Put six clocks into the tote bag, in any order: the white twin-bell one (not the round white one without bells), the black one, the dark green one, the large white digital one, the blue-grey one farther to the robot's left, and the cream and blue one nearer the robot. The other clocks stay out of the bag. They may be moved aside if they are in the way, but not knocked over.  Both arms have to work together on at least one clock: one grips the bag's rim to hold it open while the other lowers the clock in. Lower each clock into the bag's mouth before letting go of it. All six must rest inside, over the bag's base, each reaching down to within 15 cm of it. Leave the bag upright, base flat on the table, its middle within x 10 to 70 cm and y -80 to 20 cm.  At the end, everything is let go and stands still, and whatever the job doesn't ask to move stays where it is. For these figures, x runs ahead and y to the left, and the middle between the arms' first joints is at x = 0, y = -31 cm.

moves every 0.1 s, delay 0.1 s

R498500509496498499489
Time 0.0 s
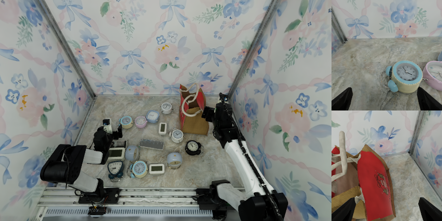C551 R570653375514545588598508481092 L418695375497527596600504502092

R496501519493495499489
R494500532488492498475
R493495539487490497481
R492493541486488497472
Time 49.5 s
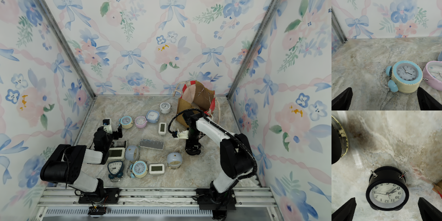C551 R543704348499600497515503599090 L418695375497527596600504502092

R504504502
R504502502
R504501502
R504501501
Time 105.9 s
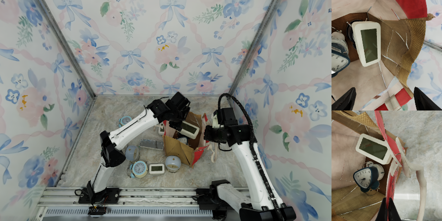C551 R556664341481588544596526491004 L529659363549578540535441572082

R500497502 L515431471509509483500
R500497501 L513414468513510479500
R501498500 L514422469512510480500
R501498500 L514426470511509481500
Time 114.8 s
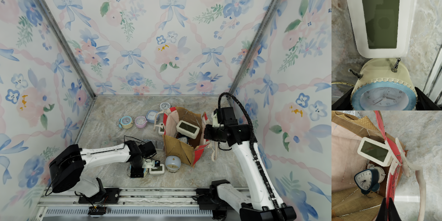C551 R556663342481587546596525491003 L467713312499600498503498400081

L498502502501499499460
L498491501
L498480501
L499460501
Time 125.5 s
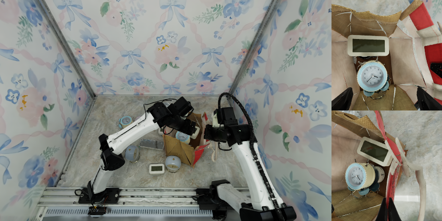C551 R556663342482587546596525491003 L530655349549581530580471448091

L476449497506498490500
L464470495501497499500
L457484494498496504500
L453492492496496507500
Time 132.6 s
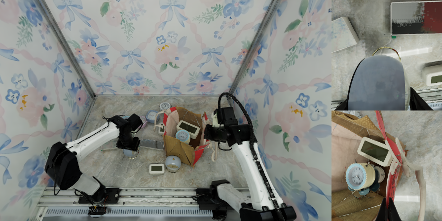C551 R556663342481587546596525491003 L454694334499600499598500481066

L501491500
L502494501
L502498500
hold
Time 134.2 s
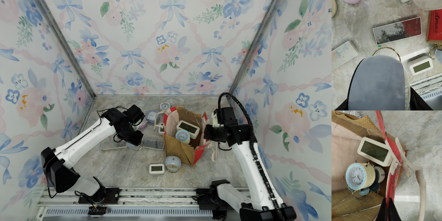C551 R556663342481587546596525491003 L462673337509599514591497460066

L518463510515523500490
L519464511515524500490
L520466511515524500490
L521467513515524500490
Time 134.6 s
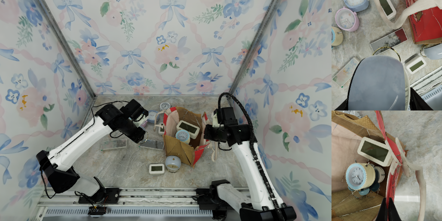C551 R556663342481587546596525491003 L468660339516595525580502440066

L523468514515524500490
L525469515515524500490
L528471515515524500490
L530471515515525500490
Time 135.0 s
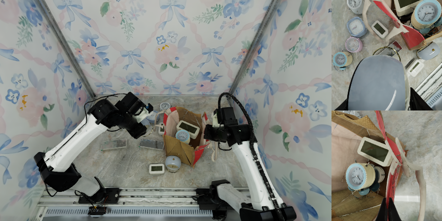C551 R556663342481587546596525491003 L474647342526590534565510425066

L534474516516525500490
L536476517516525500490
L541480518516525500490
L546482520517525500490
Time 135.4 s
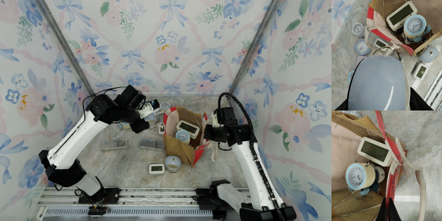C551 R556663342481587546596525491003 L481638346534585540546522414066

L551487522517525500490
L554490523518524499490
L555493524518523499490
L556495524518522498490
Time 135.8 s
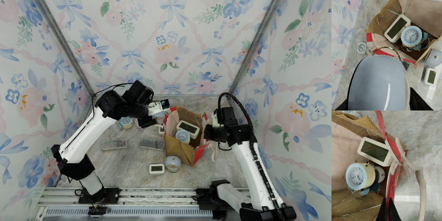C551 R556663342481587546596525491003 L491635350541581542525535410066

L557496525519522498490
L558497525519521498490
L557501524517520499490
L555506522515520500490
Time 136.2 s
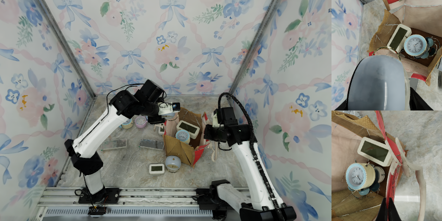C551 R556663342481587546596525491003 L504636356547577544505547412066

L542519517507515502490
L530530511501510505490
L523536509497506506490
L521539508496504506490
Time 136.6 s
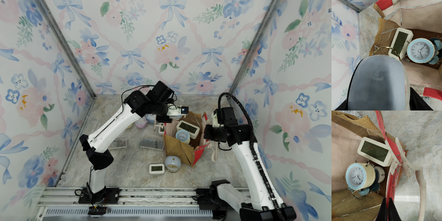C551 R556663342481587546596525491003 L512643360547578541491550414066

L523541510496503505490
L525542511496502504490
L528542514497502502490
L531541516
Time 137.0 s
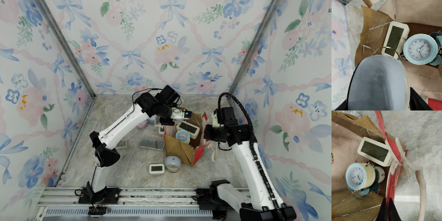C551 R556663342481587546596525491003 L515655363540584535486544411066

L527526513501502498490
L527523513502502497490
L527524512501502497490
L528527513501502497490
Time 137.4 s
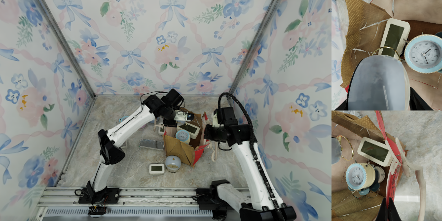C551 R556663342481587546596525491003 L519663366538586534485542410066

L524522510501502497490
L523518509502502496490
L521514507502502496490
L521516507501502497490
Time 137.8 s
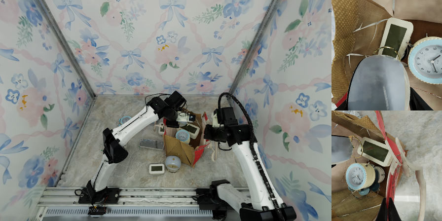C551 R556663342481587546596525491003 L522669368538586533485541410066

L520519506
L520521506
L519517505501502497490
L519513505501502496490
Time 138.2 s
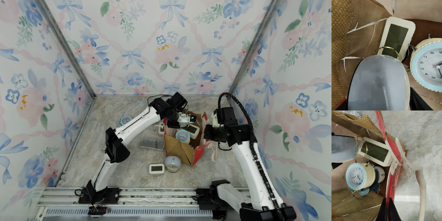C551 R556663342481587546596525491003 L523672369537587532484540410066

L519514505501502497490
L517514503501502498490
L517514503
L516509503501502497490
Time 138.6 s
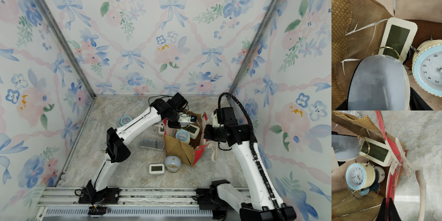C551 R556663342481587546596525491003 L524674370537587532484540410066

L515507503501502497490
L515506503502501497490
L515507503502501497490
L513506503501501497490
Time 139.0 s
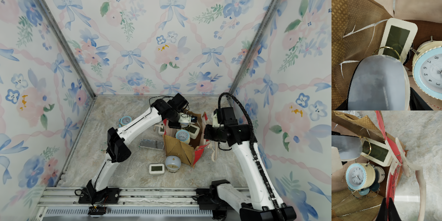C551 R556663342481587546596525491003 L525675370538587533484541410066

L509504502
L504503502
hold
hold
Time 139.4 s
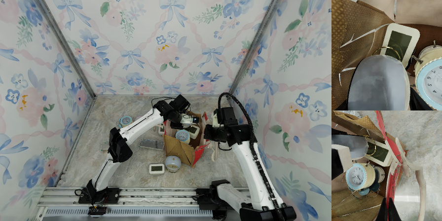C551 R556663342481587546596525491003 L528676371540586533484542411066

hold
hold
hold
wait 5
L499500499500500500514
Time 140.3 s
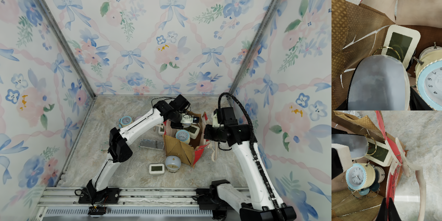C551 R556663342481587546596525491003 L529676371540585533484542411066

L499500499500500500513
L499499499500500500511
L499497499
L498497499
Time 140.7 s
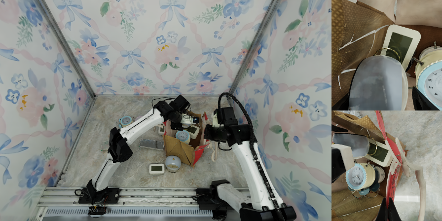C551 R556663342481587546596525491003 L529677371540585533484542411077

L498497499
L492484495
L487471491501500499500
L481459487502500498500
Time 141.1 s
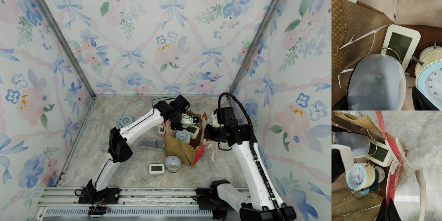C551 R556663342481587546596525491003 L528676370540586533484542411077

L478452484502500497500
L476454482
L483475487
R501501502 L484480488500500501500
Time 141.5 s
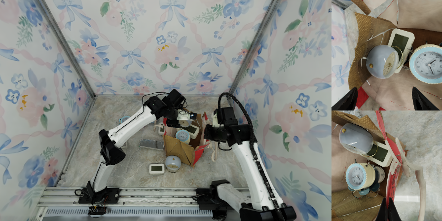C551 R556663342482587546596525491003 L523660366544582536486546412077

R502502503499500501498 L484477488501500500500
R502503505498499501498 L481467485502500498500
R502505506497499502498 L484456488505500494500
R502505508496500503498 L488453492507500492500
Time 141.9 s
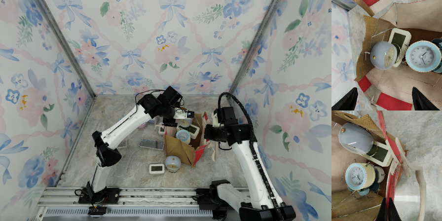C551 R557663342482587545597525492003 L519652363546580537487548413077

R502505507496501504498 L493455495508500490500
R502505508495501505498 L490460492507500492500
R502504509495501505498 L486460489506500493500
R500501507496501505498 L487471491504500495500
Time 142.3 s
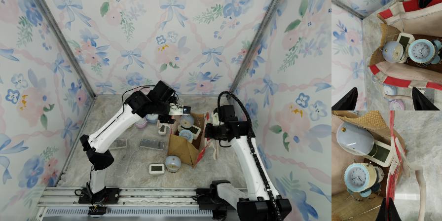C551 R558666344481589542597525492003 L515638360553573543492555417077

R501503507495502505498 L482480487501500499500
R503506508494503505498 L478488483499500502500
R503507506494503504498 L483497486498500504500
R503507504495504503498 L489500491498500503500
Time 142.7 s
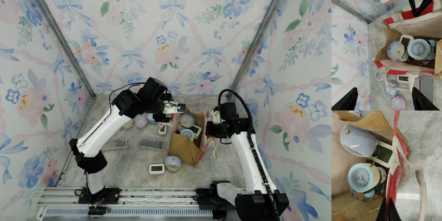C551 R558665347477588540596528494003 L510629355556569545494558419077

R504508502495504501538 L495504497498500503500
R504508501495504501538 L498507500498500503500
R503508500495504501525 L500506501
R503508494493504501500 L501504501
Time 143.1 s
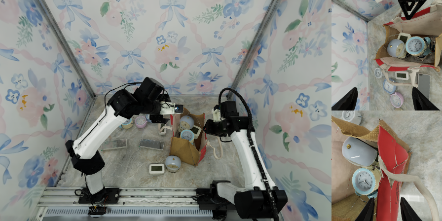C551 R559665349476588542595529494039 L507629353555571545493557418077

R502508492493503501500 L502503501
R502507491494502500500 L502505502
R501494490495501500500 L503507503
R502481490496500500500 L502507502
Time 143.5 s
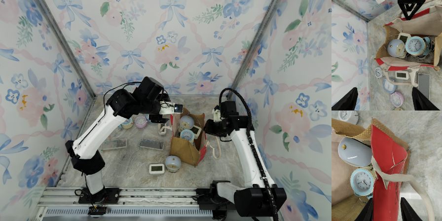C551 R559666349476589539595530490039 L507628353555571545493557418077

R504467490500500500508 L502505501
R504465489501500500508
R503471486501499500505
R501484487
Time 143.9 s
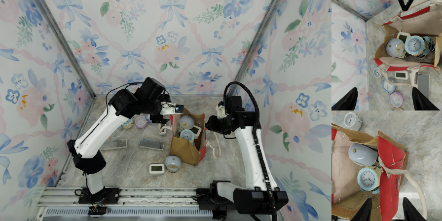C551 R561656348477588542595530488046 L508629354554572544492556418077

R500488489499497500515
R500489490500497500514
R500485492502497500508
R500487493502497500500
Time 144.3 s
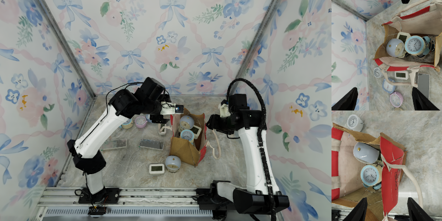C551 R561651346477588543595530488059 L508629354554572544492556418077

R499489493502497500500
R499490494502497501500
R499490494502497501500
R499489494503498500500
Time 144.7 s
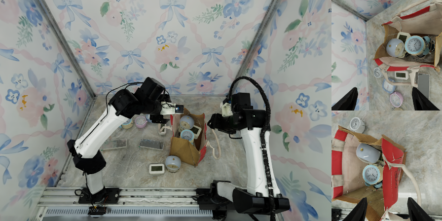C551 R562648345477587544594531489059 L508629354554572544492556418077

R499490495503497500500
R498493495502497500500
R498495496502497500500
R498496496502497500500
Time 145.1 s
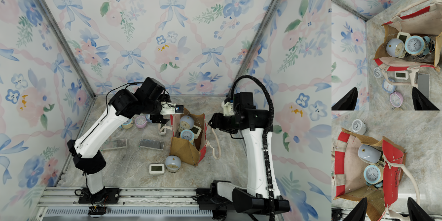C551 R562646344476586545594531489059 L508629354554572544492556418077

R498496497502498500500
R498496497
R498496497
R498497497
R498498498
hold
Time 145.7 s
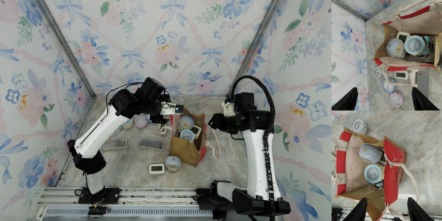C551 R562645343476585546594532491059 L508630354554572544492556418077

hold
hold
hold
hold
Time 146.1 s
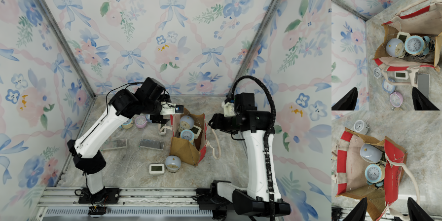C551 R562645343476585546594532492059 L508630354554572544492556418077

hold
hold
hold
hold
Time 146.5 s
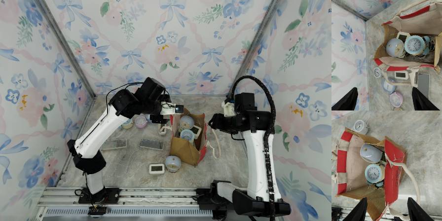C551 R562645343476585546594532492059 L508630354554572544492556418077

hold
hold
hold
hold
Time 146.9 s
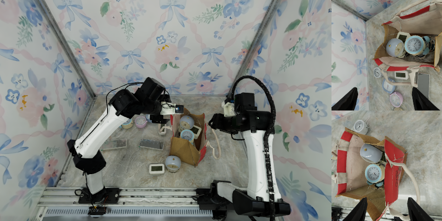C551 R562645343476585546594532492059 L508630354554572544492556418077

done
